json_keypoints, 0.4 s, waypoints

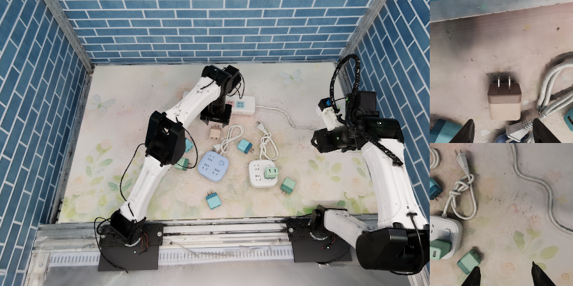R 239 -305 191, 39 11 -91, 25 -97 0, 48. L 386 19 68, -2 1 -100, -23 -97 -1, 55. Camera -131 50 901, 46 -3 -89, -3 -100 1
{"right": {"points": [191.8, -318.0, 300.5, 230.5, -272.6, 191.0, 247.8, -338.3, 190.9]}, "left": {"points": [388.3, 17.6, 187.6, 377.5, -17.2, 67.2, 394.8, 56.0, 68.0]}}

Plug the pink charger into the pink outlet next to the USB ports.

{"right": {"points": [191.8, -318.0, 300.5, 230.5, -272.9, 190.9, 247.5, -337.9, 190.8]}, "left": {"points": [388.4, 17.5, 140.0, 379.2, -18.6, 19.9, 395.4, 55.2, 20.2]}}
